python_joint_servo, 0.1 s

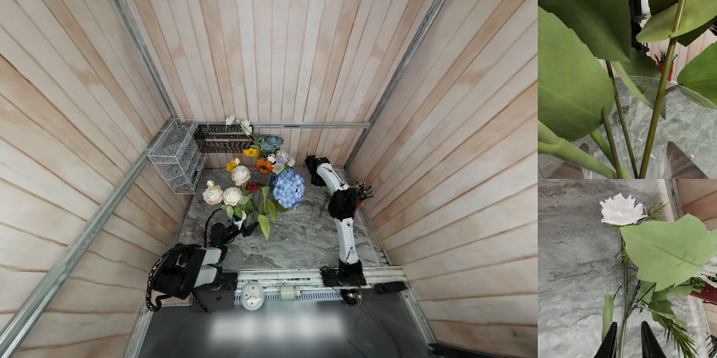R joints 12 139 133 -82 33 31, 485 -304 118, 12 -52 -84, -38 -81 45, 20. L joints -15 76 3 73 40 0, 250 125 165, 57 -82 0, -82 -57 0, 67. Camera -110 63 897, 64 -2 -77, -3 -100 1
right.servo_j([0.201, 2.421, 2.329, -1.438, 0.579, 0.538])
right.gripper.move(0.020)
left.servo_j([-0.260, 1.321, 0.056, 1.274, 0.702, 0.004])
left.gripper.move(0.067)

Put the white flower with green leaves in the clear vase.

right.servo_j([0.189, 2.558, 2.347, -1.409, 0.678, 0.578])
right.gripper.move(0.021)
left.gripper.move(0.026)
